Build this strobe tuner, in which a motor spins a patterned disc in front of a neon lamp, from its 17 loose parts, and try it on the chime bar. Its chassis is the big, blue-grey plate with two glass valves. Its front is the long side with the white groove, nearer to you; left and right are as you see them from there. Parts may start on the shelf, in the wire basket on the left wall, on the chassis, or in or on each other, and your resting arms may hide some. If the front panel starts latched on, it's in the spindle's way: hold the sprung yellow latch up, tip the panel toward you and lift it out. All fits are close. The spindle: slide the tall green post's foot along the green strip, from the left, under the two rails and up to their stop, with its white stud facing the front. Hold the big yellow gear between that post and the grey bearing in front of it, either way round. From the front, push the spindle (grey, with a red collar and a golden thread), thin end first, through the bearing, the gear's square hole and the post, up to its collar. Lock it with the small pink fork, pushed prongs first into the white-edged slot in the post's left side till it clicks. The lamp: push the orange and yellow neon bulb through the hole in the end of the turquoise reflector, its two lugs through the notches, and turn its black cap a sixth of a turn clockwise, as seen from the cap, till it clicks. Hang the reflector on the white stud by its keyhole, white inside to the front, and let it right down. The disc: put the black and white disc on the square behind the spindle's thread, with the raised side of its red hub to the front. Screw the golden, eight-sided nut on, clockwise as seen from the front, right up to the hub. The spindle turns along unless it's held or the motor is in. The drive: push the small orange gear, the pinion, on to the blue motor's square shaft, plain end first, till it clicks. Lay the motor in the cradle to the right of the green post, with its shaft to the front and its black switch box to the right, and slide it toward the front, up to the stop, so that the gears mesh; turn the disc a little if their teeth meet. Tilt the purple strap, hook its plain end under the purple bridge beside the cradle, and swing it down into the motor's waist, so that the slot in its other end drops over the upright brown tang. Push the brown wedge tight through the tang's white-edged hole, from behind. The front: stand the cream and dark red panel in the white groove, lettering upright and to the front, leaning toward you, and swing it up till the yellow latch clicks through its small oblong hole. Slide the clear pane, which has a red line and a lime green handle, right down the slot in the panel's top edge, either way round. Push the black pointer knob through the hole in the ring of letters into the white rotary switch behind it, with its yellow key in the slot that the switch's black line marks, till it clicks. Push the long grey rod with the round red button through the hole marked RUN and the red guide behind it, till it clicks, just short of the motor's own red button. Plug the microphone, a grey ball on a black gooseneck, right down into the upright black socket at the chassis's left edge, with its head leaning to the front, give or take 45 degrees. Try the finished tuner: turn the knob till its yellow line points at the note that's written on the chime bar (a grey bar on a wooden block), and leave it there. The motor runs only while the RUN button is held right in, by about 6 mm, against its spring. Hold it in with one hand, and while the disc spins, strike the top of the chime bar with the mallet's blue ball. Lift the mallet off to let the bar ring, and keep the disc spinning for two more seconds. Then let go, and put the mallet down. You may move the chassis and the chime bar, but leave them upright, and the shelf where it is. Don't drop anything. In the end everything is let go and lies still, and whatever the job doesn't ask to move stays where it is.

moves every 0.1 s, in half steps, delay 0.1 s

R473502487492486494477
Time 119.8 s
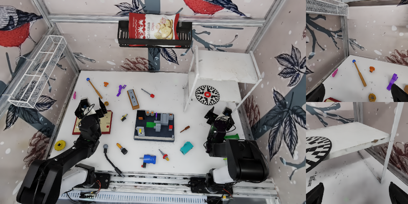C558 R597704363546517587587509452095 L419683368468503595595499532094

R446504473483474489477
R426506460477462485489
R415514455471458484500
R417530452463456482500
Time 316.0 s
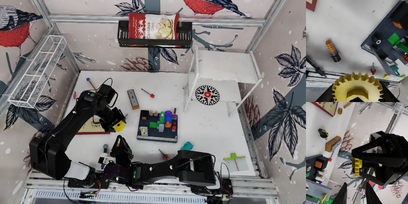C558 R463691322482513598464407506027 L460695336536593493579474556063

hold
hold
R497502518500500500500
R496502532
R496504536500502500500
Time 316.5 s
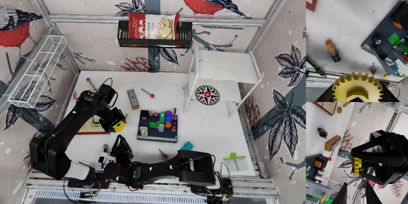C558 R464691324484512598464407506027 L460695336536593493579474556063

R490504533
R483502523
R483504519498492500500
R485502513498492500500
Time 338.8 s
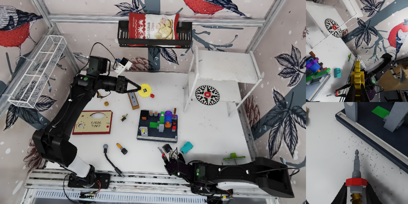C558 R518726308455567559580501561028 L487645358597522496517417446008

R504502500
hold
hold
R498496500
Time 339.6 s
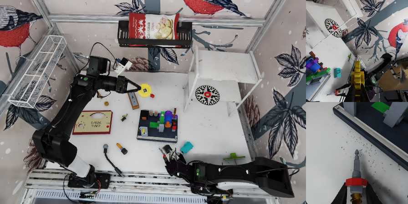C558 R518727307456568558579499561028 L487645358597522496517417446008

R498494502
R498496502
hold
hold
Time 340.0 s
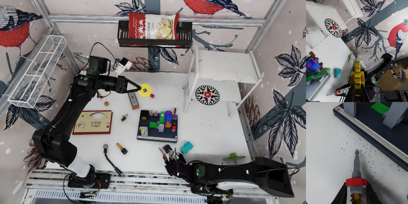C558 R518727307456568559579499561028 L487645358597522496517417447008

R495482510504512502490 L504524496514506501493
R491464521506524504490 L506548492526512505493
R488460531508538506490 L505568490538516508493
R494466538510546503490 L505572490547518509493
R502482540510552501490 L503576490551518511493
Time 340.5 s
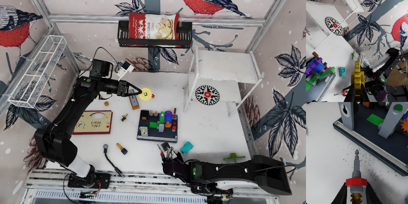C558 R514721310460564565585500552028 L488651357597524493515424437008

R508488542512554501490 L502580492551518511493
R508488544514554503490 L500582492553518513493
R510488543514556503490 L500582492553518513493
R510488543514556501490 L502582492553518513493
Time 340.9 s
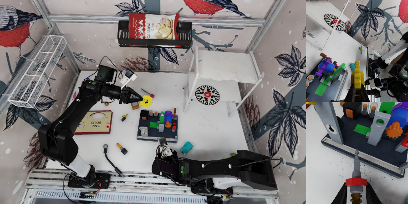C558 R511717317478560577596500527028 L489664355595531490510443418008

R512490543516556501490 L502582492553518513493
R518488543516556499490 L506584494553518515493
R524488543516556497490 L508586498555518513493
R534492532512542493490 L514588499557520513493
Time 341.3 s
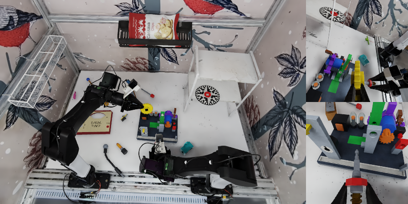C558 R507715321493556582600504506028 L490675352592537488504460408008

R541498520510528491490 L516588501557518513493
R549506509507516488490 L510560505545512510493
R542508508505510486490 L512552507540510508493
R536508508505506486490 L515546509538508508493
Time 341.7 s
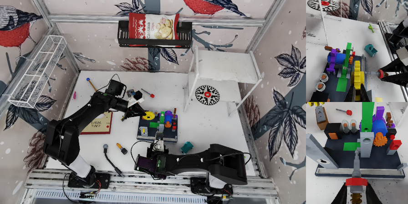C558 R507713324501554584600507494028 L492687350589544487496480402008

R534508508505506484490 L514552507534508508493
R530508506503504486490 L514548505529508508493
R522508503501502488490 L515536509522504507493
R514508501500502492490 L515526511516502505493
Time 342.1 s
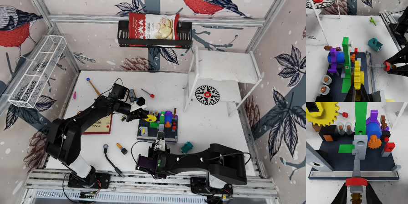C558 R510714325506552585600503492028 L495694349587547489490494401008

R506506500 L515520509512500503493
R502504500 L515518509508498504493
L512520507506498504493
L512518505504496504493
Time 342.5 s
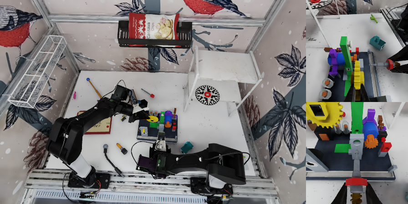C558 R511714325507552585600501491027 L497696349587548489489499401008

L512518505502496504493
L508514506502496504493
L504510508500496504493
L500508508500494504493
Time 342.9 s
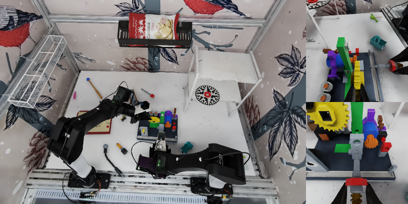C558 R511714325507552585600501491027 L499697349587548490488500401008

L498508508498494506493
L498508506500494506493
L498508506500496504493
L498506504
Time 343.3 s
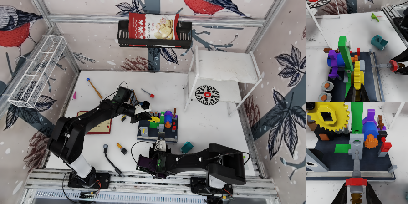C558 R511714325507552585600501491027 L499698350587549491489501401008

L498504504
L498504502
hold
hold
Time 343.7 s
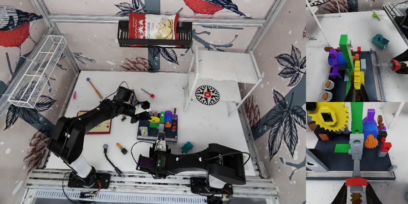C558 R511714325507552585600501491027 L499698350587549492490501401008

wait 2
R500500508 L512502503500498500493
R501500516502500500490 L522502507500496500493
R501502520 L534506506
R499504522 L542510504
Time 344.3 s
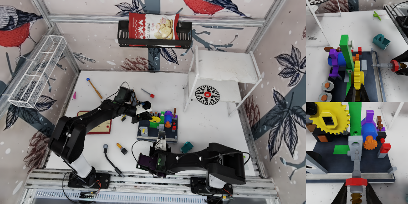C558 R512714327509552585599501489027 L501700350586550492491500400008

R501504514 L540508502
R500504506 L538506502
R500504500 L530504504502498498493
R500504498 L526502507
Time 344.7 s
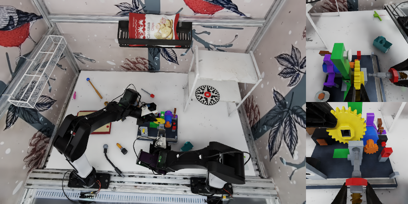C558 R512714329509551586599501489027 L507702349586550491491499400008

R500504498 L518504507
R502504498 L515502509504500498493
R502504498 L511506509506500498493
L509512510
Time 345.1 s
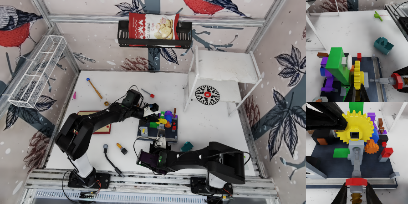C558 R512715329508551586600500490027 L509703349587549492491499400008

L506520508
L504522504
L502514504
L504508504
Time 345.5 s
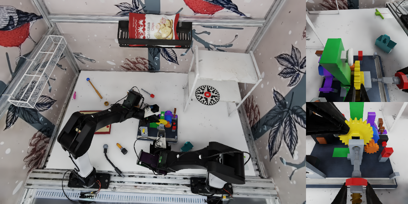C558 R512715329508551586600500491027 L509707350586550492491499400008

L504508504
L504510504
L502510502
L502508500502502500493
